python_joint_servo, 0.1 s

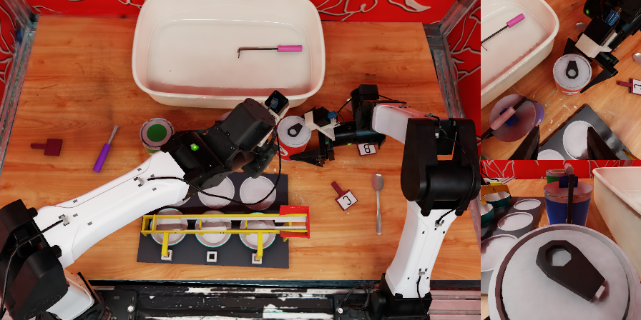R joints 2 128 76 -39 -72 -90, 373 -130 39, -3 95 -31, 100 3 -1, 76. L joints -50 98 78 -29 -7 -6, 309 -43 170, 51 -43 -74, -66 -75 -2, 43. Camera -12 18 860, 38 -3 -93, 1 -100 3
right.servo_j([0.043, 2.233, 1.328, -0.680, -1.256, -1.575])
right.gripper.move(0.076)
left.servo_j([-0.878, 1.706, 1.356, -0.499, -0.124, -0.107])
left.gripper.move(0.043)

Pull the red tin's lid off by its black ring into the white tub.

right.gripper.move(0.035)
left.servo_j([-0.890, 1.723, 1.385, -0.457, -0.106, -0.096])
left.gripper.move(0.042)
